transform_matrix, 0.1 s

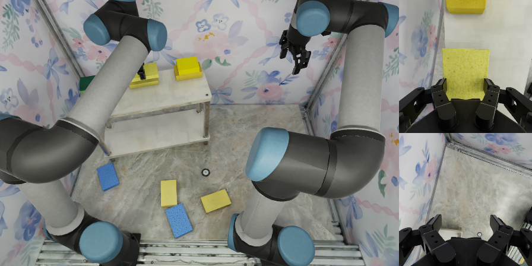R 560 -318 451, 1 0 -100, -95 -32 0, 85. L 581 228 404, -1 0 -100, -97 -25 1, 61. Camera -147 -28 1034, 57 3 -82, 3 -100 -2
right matrix: 0.320 -0.948 0.006 0.560 -0.948 -0.320 -0.004 -0.318 0.006 -0.004 -1.000 0.451; gripper: 0.085
left matrix: 0.254 -0.967 -0.007 0.581 -0.967 -0.254 0.000 0.228 -0.002 0.006 -1.000 0.404; gripper: 0.061

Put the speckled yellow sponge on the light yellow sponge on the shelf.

right matrix: 0.320 -0.947 0.006 0.560 -0.947 -0.320 -0.004 -0.318 0.006 -0.004 -1.000 0.450
left matrix: 0.253 -0.967 -0.006 0.580 -0.967 -0.254 0.001 0.228 -0.003 0.005 -1.000 0.395; gripper: 0.049
